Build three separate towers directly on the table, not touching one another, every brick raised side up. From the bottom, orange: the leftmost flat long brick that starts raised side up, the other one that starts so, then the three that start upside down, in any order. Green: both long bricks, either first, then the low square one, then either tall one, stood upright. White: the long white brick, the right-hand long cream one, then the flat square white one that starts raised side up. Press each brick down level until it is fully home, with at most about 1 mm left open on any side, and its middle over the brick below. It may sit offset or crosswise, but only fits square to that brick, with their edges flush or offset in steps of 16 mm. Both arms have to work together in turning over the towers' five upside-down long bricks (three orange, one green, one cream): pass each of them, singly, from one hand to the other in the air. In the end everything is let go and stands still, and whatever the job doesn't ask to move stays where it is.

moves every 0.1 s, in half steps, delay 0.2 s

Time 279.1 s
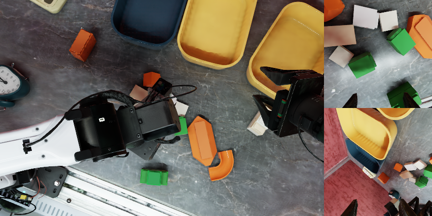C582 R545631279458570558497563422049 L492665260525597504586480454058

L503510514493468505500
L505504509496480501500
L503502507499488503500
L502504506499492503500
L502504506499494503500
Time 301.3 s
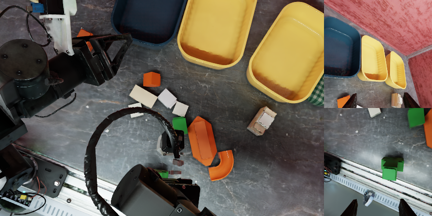C582 R497640233473595518596527497049 L481624298570534563562428470058

hold
R500504500
R502504499
R502504499
R502504499
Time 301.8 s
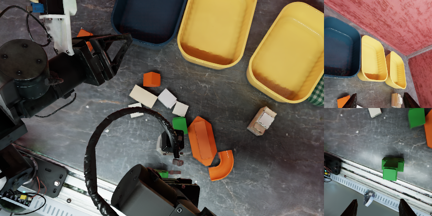C582 R497639233473595518596528497049 L481624298570534563562428470058

hold
hold
hold
hold
hold
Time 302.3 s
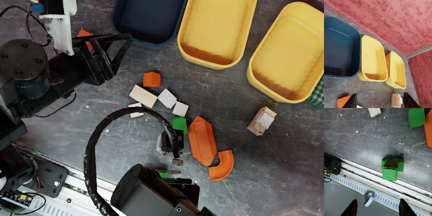C582 R497640233473595518596527497049 L481624298570534563562428470058

hold
hold
hold
hold
hold
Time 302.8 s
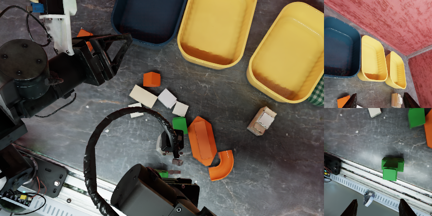C582 R497640233473595518596527497049 L481624298570534563562428470058

done
